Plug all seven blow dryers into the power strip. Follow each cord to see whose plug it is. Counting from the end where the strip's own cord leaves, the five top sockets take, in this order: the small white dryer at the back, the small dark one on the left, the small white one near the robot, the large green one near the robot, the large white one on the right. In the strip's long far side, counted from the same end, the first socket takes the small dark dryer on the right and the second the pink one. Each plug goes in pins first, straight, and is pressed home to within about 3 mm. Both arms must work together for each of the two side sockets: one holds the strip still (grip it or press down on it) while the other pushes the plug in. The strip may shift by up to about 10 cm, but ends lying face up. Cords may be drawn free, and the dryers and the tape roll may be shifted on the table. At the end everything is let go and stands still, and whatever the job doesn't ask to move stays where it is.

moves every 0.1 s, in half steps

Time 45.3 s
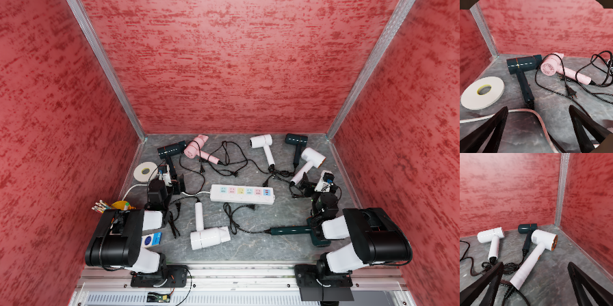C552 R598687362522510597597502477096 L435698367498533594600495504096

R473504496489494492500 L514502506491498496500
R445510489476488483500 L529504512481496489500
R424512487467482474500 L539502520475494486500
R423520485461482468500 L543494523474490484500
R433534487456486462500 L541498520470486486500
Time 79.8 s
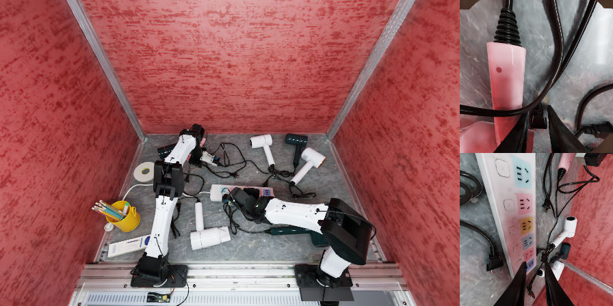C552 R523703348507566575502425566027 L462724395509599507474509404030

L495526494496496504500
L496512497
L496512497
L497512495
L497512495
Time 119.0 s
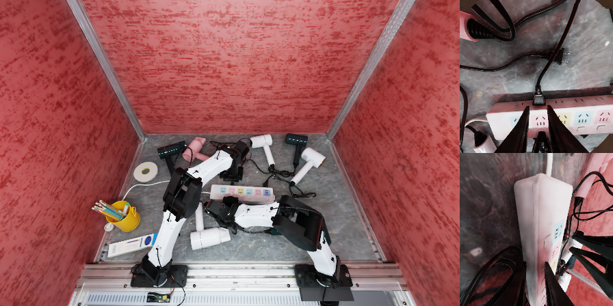C552 R503720347508565576502424565027 L504713366503598517599499488029

R508436476 L464426545547518501500
R517416471 L447438547548530503500
R518414473 L455456549541528502500
R538416478504500504500 L456464556540528504500
R562428485507500505500 L457464562542528503500
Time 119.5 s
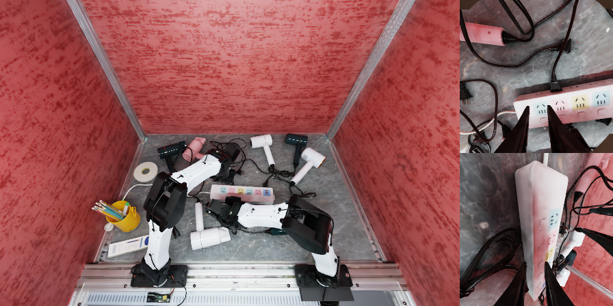C552 R507715343510568573500427568027 L494708364502596528596506472029

R583438487506500504500 L451466554541530506500
R582436494510500506500 L448460553542530508500
R577432502512500510500 L448454557544530507500
R574432501514498511500 L449456555543530510500
R572434511508496512500 L444458553544532512500
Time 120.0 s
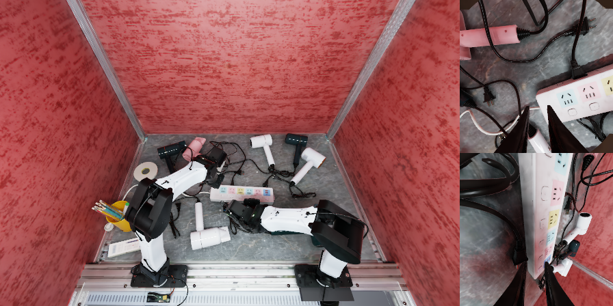C552 R527712339512570571500429570027 L481708362502593536588516455029

R571436520504496512500 L439458553544534516500
R556438526502496513500 L446458554543530514500
R511448544491494513500 L443454556542532517500
R472458559480490514500 L438454554544534520500
R458462555481490512500 L448456553540526518500
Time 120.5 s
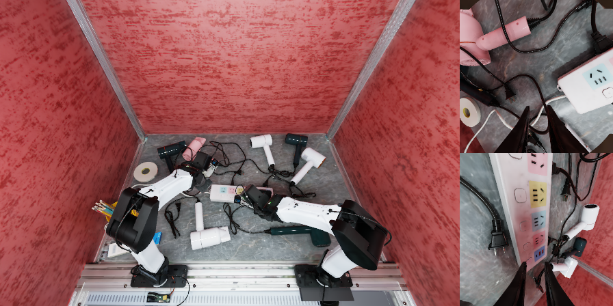C552 R534708347509577564506436576027 L468707360500590544575529441029

R447466556478492513500 L447454551541526520500
R448474548472492512500 L446452554540528522500
R453476544474492511500 L446454549539524520500
R453472548475494513500 L438452549539524525500
R452472547471496514500 L436450550540528527500
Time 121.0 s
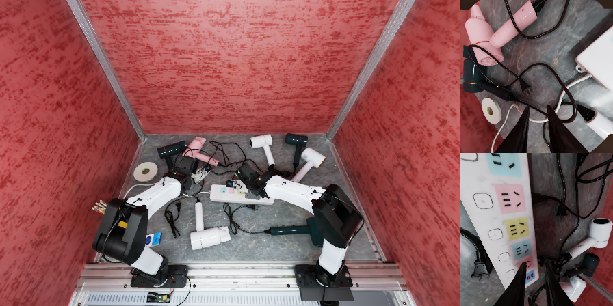C552 R524709358501588548510452587027 L456707359496586552560543433029

R455470540475496513500 L444452548537524524500
R456472542474496515500 L441450548537524529500
R459474539470498515500 L441448548537526533500
R463472530478496513500 L452452547534522528500
R465474533476498514500 L466450548534522532500
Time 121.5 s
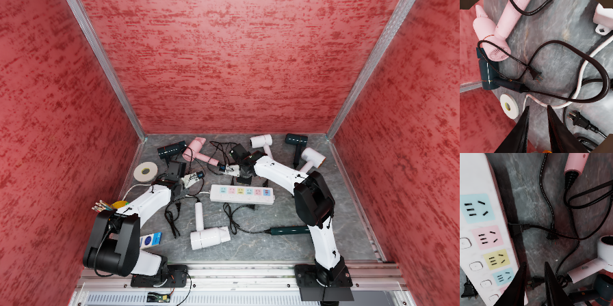C552 R515710370492594532516469594027 L445706358491581557540556427029

R466476530472498516500 L482448549537524537500
R463476539474498520500 L519450551536522536500
R478480531476500519500 L546448551534518532500
R490482512478498513500 L565446557534514523500
R489478505483498511500 L555452555531506518500
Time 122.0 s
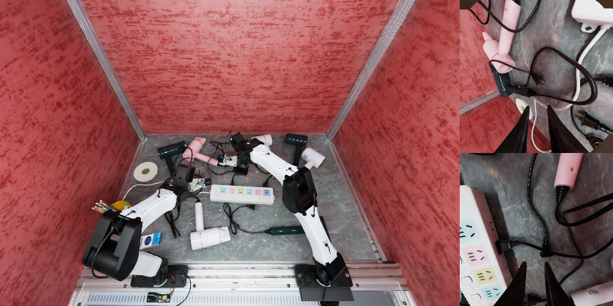C552 R510712379482597518521486597027 L451705359487576564516565426029

R489472496490496507500 L529454557530498510500
R495476498491496509508 L513452556529494504500
R498478505492496511508 L504450556528494497500
R501482515496498513500 L505452554527494495500
R504484516496498511500 L506454553527496495500
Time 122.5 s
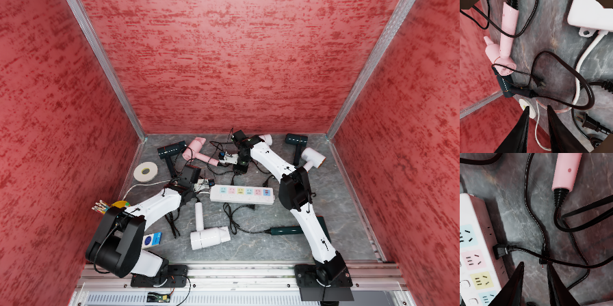C552 R509714381477597510523495597034 L452705359483574565512567427029

R501480511496496511500 L506454553527496495500
R493476513499494512500 L506460548524496495500
R492474511499494512500 L507468537518498495500
R496474509500496509500 L505480524513500495500
R496472506501496506500 L503488514508500498500
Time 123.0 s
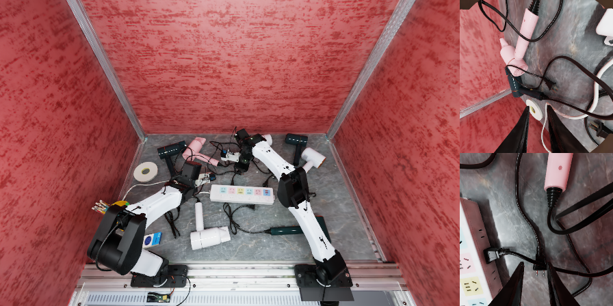C552 R509717385471595507524500597034 L454700365484568572514573433029

R496470500503494505500 L502494508
R495468498504494503500
R496466496504494503500
R496466497505494502500
R496466497505496502500
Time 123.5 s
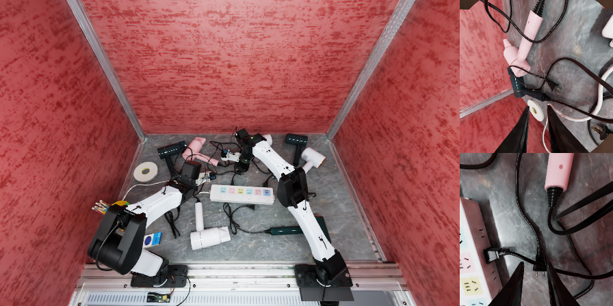C552 R509717384470595505523502597034 L454699366484567573514574435029

R496468500505496502500
R496468502505498502500
R495468503506498504500
R496480502
R498484501
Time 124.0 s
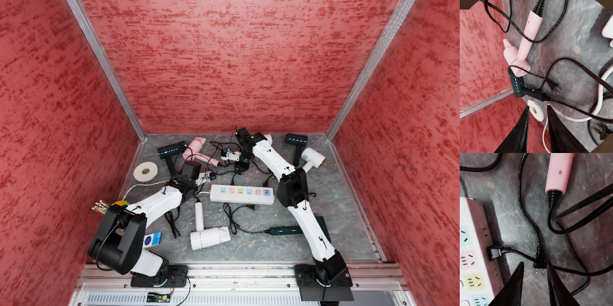C552 R509715384470595506522501598034 L454699366484567573514574435029

R499484498
R499488498
R498492501
hold
R499504503
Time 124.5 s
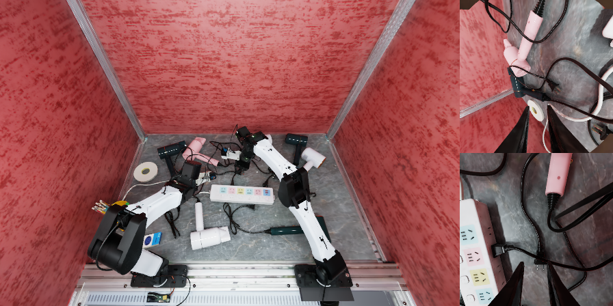C552 R509713384469595507522500598034 L454699366484567573514575435029

R499504503
R500506500
R500504500
R500504500
hold
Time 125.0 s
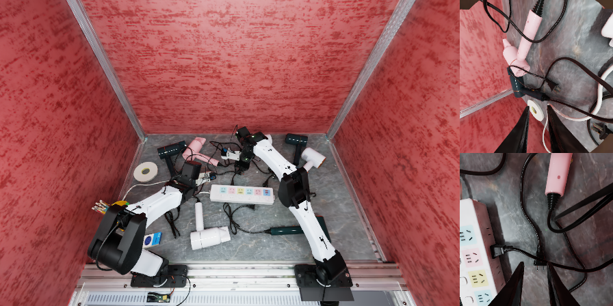C552 R509713384469595507522500598034 L454699366484567572514574434029

hold
R488516508505498497500
R479530517510496497500
R482530518510498497500
R482544518511498495500
R484556517508498494500
R490562512504498491500
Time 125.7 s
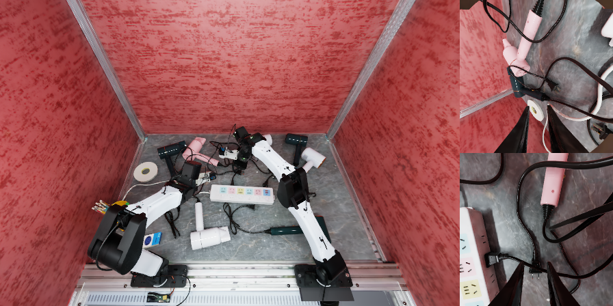C552 R505713387467593513520494598034 L454699366484567572514574434029

R495568507502498490500
R500574504499500489500
R503574501497500490500
R504568498497500490500
R504568498496500491500
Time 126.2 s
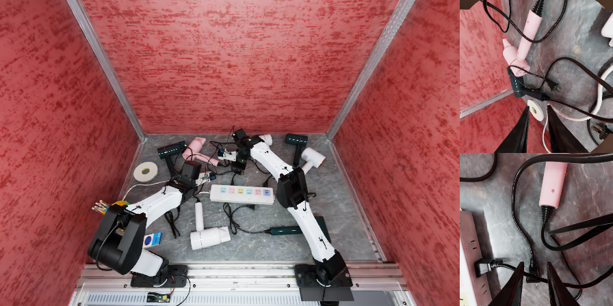C552 R504717388467593514520493598034 L454699366484567572514574434029

R504564498497500490500
R502564499498500492500
R503568496496500491500
R504560494496500491500
R503550496498500492500
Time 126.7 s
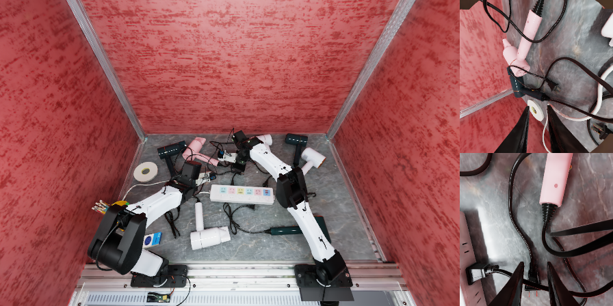C552 R504720389467593514520492598034 L454699366484567572514574434029

R503550496498500492500
R504548496496500491500
R505540497498500492500
R505538497498500492500
R504536496496500493500
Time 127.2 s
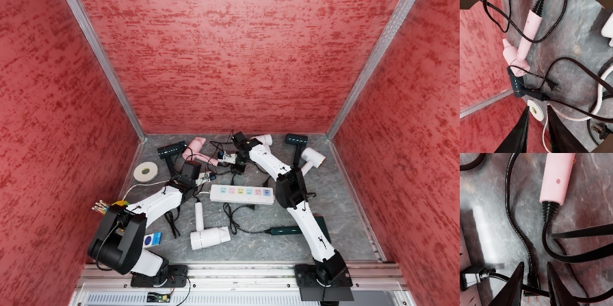C552 R504722389468594514520492598034 L454699366484567572514574434029

R504532496496500493500
R504524496496500496500
R506514495
R506510495
R508508494
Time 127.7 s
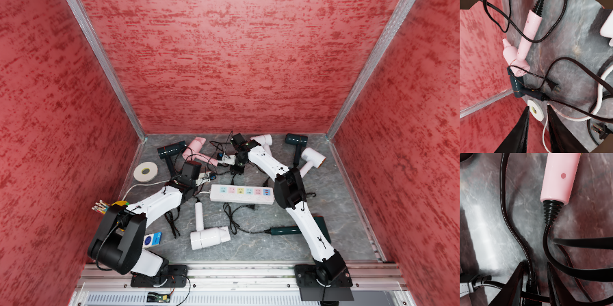C552 R503725389469594514520491598034 L454699366484567572514574434029

R506508495
R506508495
R506506495
R506506495
R506506495
R506506495
R506506495
R505506493
R504506494
R504506494
R504506494
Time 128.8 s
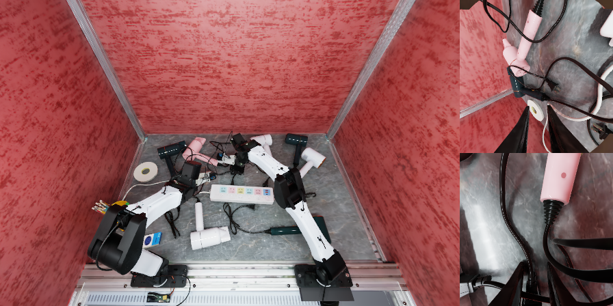C552 R503725389469594514520492598034 L454699366484567572514574434029

R504506494497500499466
R504506494497500499466
R504504503502500499486
R503504505502502499491
R503504505502502499491
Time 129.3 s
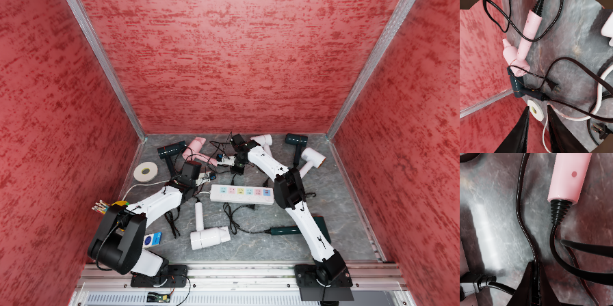C552 R503725387469594512519494598010 L454699366484567572514574434029

R503504505502502499491
R503504505
R503504505
R503504505
R503504505
R503504505
R503504505
R503504505
R503504505
R503504505
R503504505
R503504505
R503504505
R503504505
R494496505
R486490503500500500491
R471484496
R462480492
R449476492504506504491
R433474491507510510491
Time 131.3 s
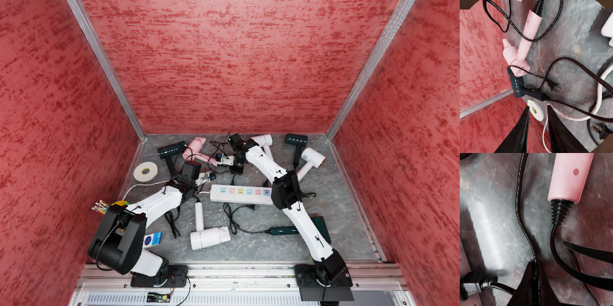C552 R503725387473596511520495598010 L454699366484567572514574434029

R418470501509518518491
R407466511513524527491
R400462523516530532491
R396458534521534537491
R384452541523536542491
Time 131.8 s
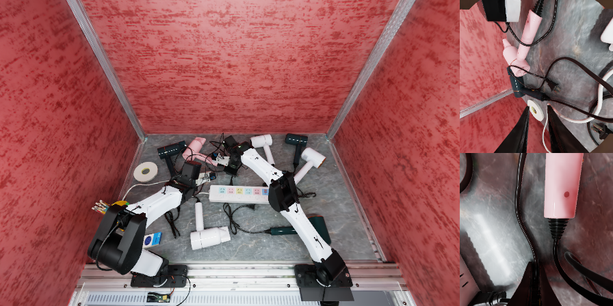C552 R496725387473595517538494592010 L454699366484567572514574434029

R378448546527536545491
R380450547528536546491
R392452548526534543491
R415454545522526538491
R432464539519518533491
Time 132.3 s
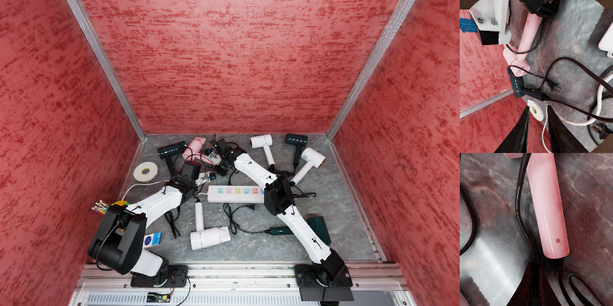C552 R485724391468590530555492583010 L454699366484567572514574434029

R444472531516510528491
R449480523515504526491
R454484519513502522491
R454490516513500521491
R455496514512498519491
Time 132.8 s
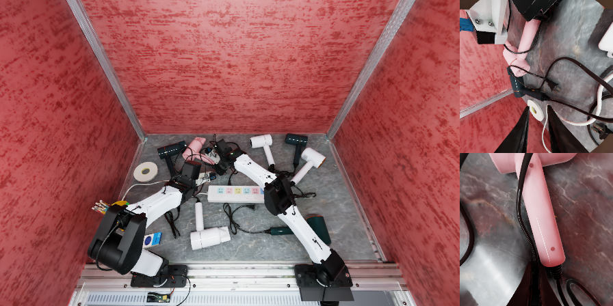C552 R483724394465587535559492580010 L454699366484567572514574434029

R459502512509498518491
R460504509508498516491
R460504509507498514491
R462504508507496514491
R462504508507496514491
R462504508507496514491
R462504508507496514491
R462504508507496514491
R462504508507496514491
R462504508507496514491
R461504506507496514491
R461504506507496514491
R462504508507496514491
R462504508507496514491
R461504506507496514491
R470496497504498509491 L490500480500496500500
R478490487502500504491 L479500463500494500500
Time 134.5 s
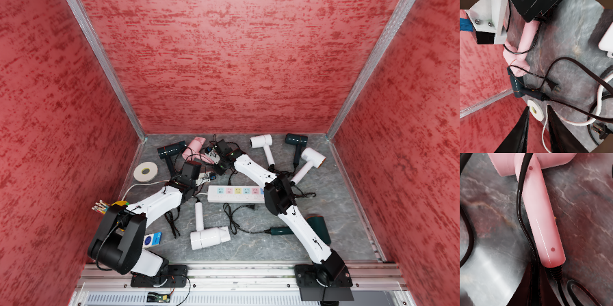C552 R483724394464586536560491580010 L454700366484567572514574434029

R469488482 L470500446500492500500
R460488478505500506491 L464500437500490500500
R458486479504500507491 L469498448500490500500
R447486480504498512491 L478502466500492500500
R437486478504496516491 L484506477498494501500
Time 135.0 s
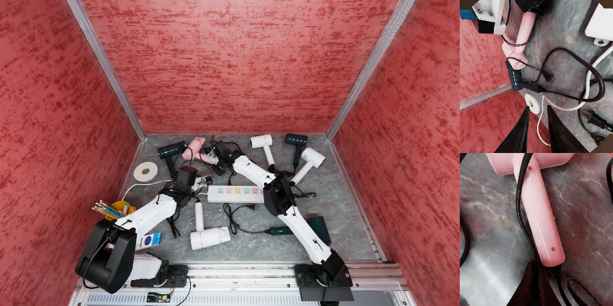C552 R483724394468586540561486578010 L451698359483566573517575436029

R437488478504496516491 L487510482497494504500
R430488477504494521491 L487508484499494503500
R427488479504492521491 L487508484
R428488480505492522491 L488508486
R432488480504492521491 L492504488
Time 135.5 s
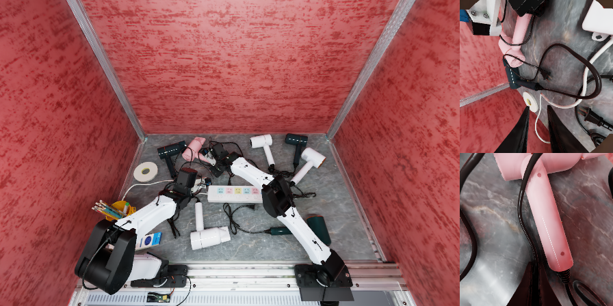C552 R479724393468585542562485577010 L449700357481567572517574435029

R436492483504492521491 L496498496
R441498485503492519491 L499496498
R444502486503492519491
R448502486503492519491
R450502485502492517491
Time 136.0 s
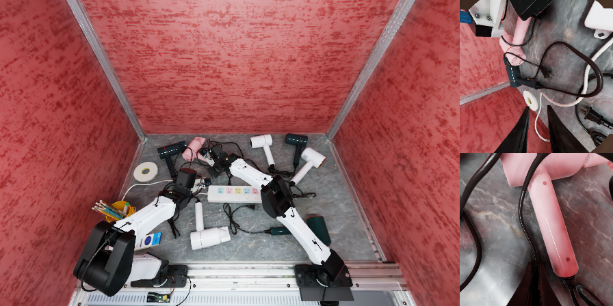C552 R477724393466583544562485577010 L448699357480566572518575436029

R452502484499492516491
R453502483498492514491
R453502483498492514491
R453502483499492516491
R456502484498492514491
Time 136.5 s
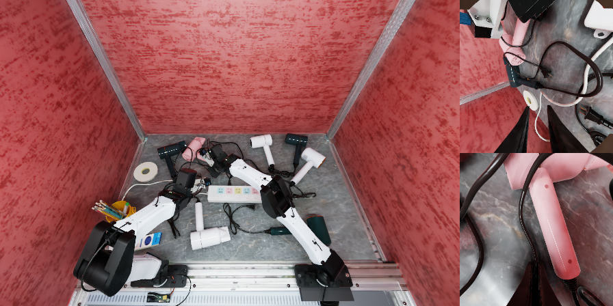C552 R476724393464582544562486577010 L448699357480566572518575436029

R461502484497494513491
R469502487498494510491
R476502488497494508491
R481502489498496505491
R487504491
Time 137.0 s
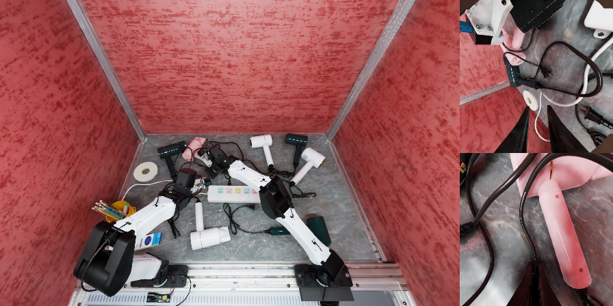C552 R472723392460580544562488578010 L448699357480566572518575436029

R492504493
R495504494
R497504495
R497504495
R497504495
R497504495
R497504495
R497504495
R497504495
R497504495
R499504494
R499504494498498501518
R499504494497498499518
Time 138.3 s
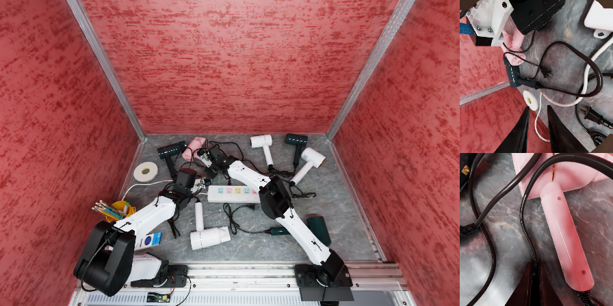C552 R471723392459580544561489578019 L448699357480566572518575436029

R499504494497498499514
R505502497
R509502500
R512502501
R516482496 L529506492499510498500
R522464491 L559512484499518498500
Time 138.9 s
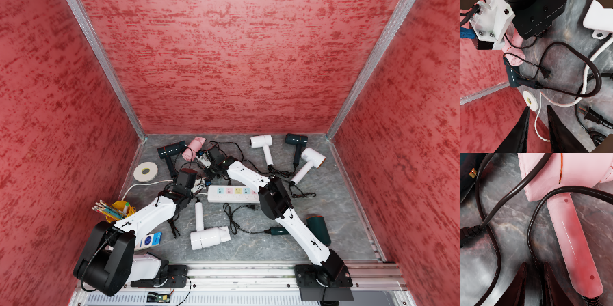C552 R470724391457579543560490579026 L449699357480567572517575436029

R524452490 L571514480499522498500
R535434485498504496500 L580512480501524497500
R546414484498508496500 L581510484503522496500
R548402489499510498500 L578510486504522496500
R565398496499520503500 L579514487503522496500
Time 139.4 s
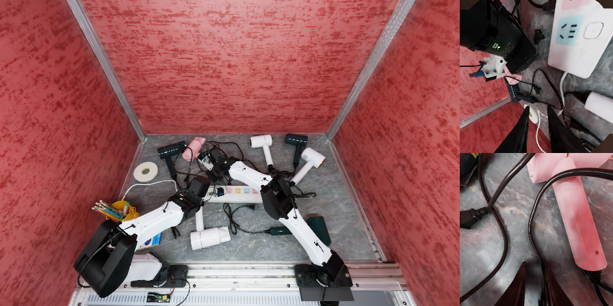C552 R474724385460584537560493580026 L465702352493567574505574433029

R580394507500528509500 L578520486501520497500
R583390514501532511500 L576520486501520497500
R585384527505538515500 L551512495503512496500
R590382537507542519500 L525504505503504496500
R568382542513536518500 L511502508
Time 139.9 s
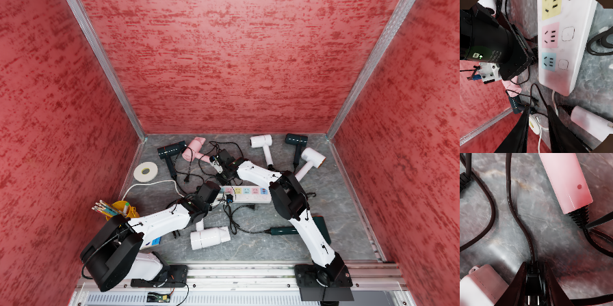C552 R490724377469590530572502570026 L476704348503567574497574433029

R553380547518532518500 L506504508
R559380546518534518500 L505504506
R581378540515540517500 L505502506
R572380545517534516500 L505502506
R567384549518532513500 L504498504
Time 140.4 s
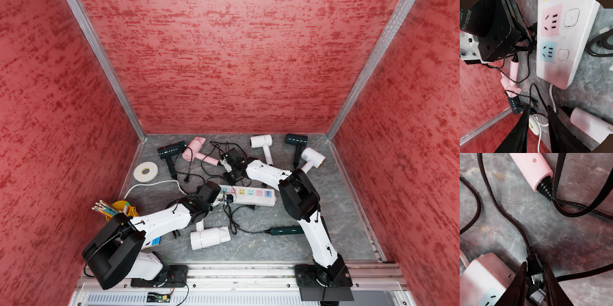C552 R500721375470591529581508557026 L476705349503568574498574432029

R573388546518534513500 L504496504
R590388537515540512500 L502494504
R596392535514542511500 L502496504
R602396534512546510500 L502496504
R607404529509550509500 L502496504
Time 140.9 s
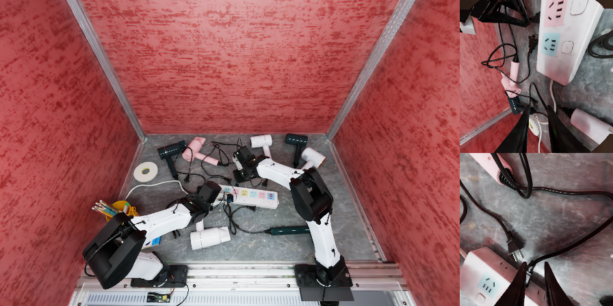C552 R514719373474593527591513540026 L477705349503567574499574433029

R581404533514542511500 L501496502
R573400535517544512500 L501496502
R570398537518548513500
R577404533515554512500
R581410533514558511500
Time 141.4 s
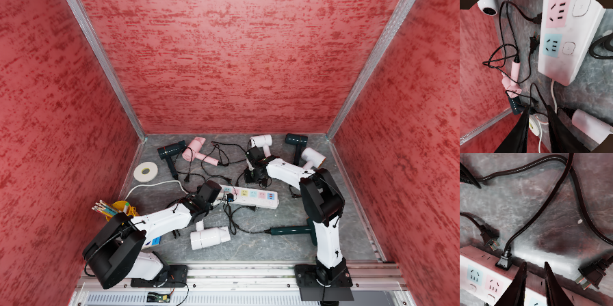C552 R527719370480595524597517515026 L477704349503567574499574433029

R578416535514560511507
R573420530513560509507
R569424530513560509507
R569424530513560509500
R568424533517558507505
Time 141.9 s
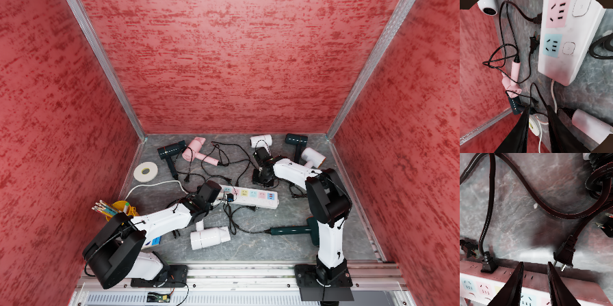C552 R537721367485597519597518482036 L477704349503567574499574433029

R562424534518554504500
R556422537520548504500
R543420541524534504500
R542422539525530501500
R542424539525528501500
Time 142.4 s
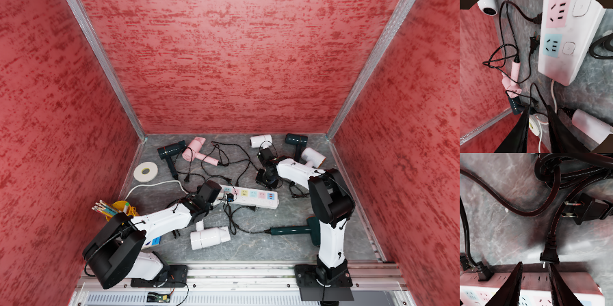C552 R542722365488598517591517462039 L477704349503567574499574433029

R544424538525528501500
R545424540525528501500
R547424539524528499500
R541422542526526498500
R537422542528520497500
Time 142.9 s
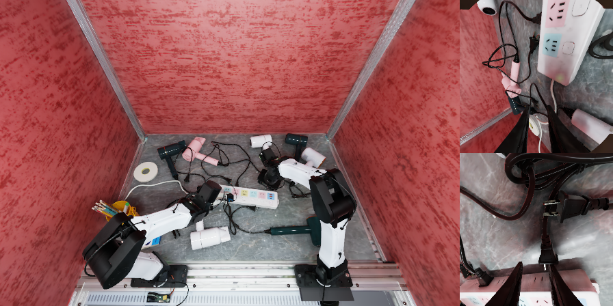C552 R545722365490598516586517452039 L477705349503567574499574433029

R533422544528516497500
R533422544528512497500
R532422542528510497500
R531422543530510496500
R527426540528508497500
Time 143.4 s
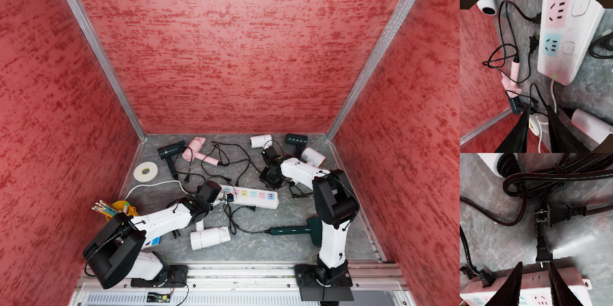C552 R549718366492598520584517449039 L477705349503567574499574433029

R514442533524504499500
R502462521516502501500
R497482513508500503500
R496496504
R496498502
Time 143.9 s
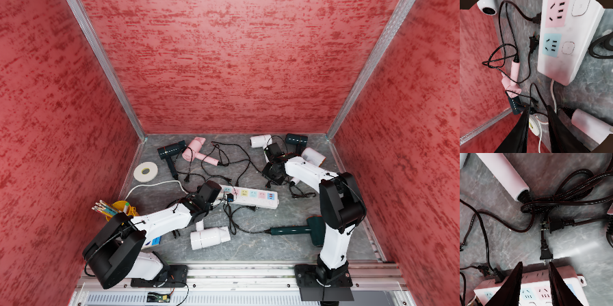C552 R550712370493596528583521449039 L477705349503567574499574433029

R496498502
hold
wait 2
R504514500500482500500 L512504514490510507500
R513528500500468500500 L521508528479518513500
R516542501500460500500 L532514537469528518500
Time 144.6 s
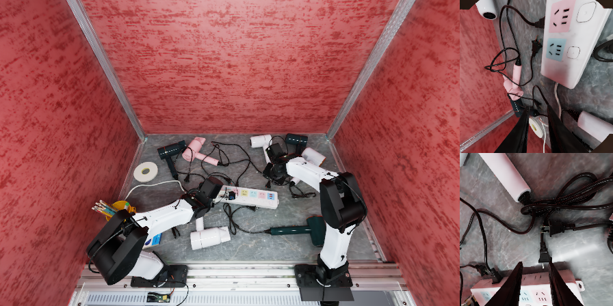C552 R552714370491596528586521454039 L479703353504569572494572431029

R513548500498458501500 L529528535461534520500
R500546504501466502500 L528540524454538521500
R491550504498476501500 L527544518452542520500
R489558501496484500500 L530544514452542515500
R490564498495490498500 L529544512451542514500
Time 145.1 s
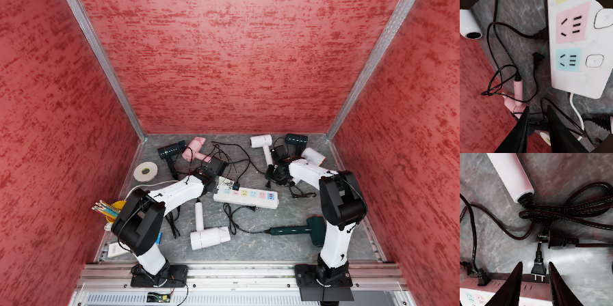C552 R553718372487595529591523467039 L485704363508582557476557422029

R493554495493494499500 L526544507451540509500
R494542492494494501500 L526544503452540506500
R495532494496494500500 L523544497455538505500
R496530491496494500500 L522542495456536502500
R497528490493496499500 L521540494457532499500
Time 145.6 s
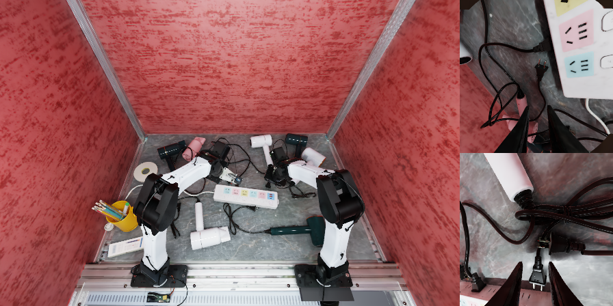C552 R553722373486595529592523468039 L490706370514592538458540418029

R497528490493496499500 L520538495457530499500
R497524490493496499500 L512536483466522499500
R496518493 L510536479468520498500
R497508495 L507536474467520497500
R498508496 L511532486469518496500
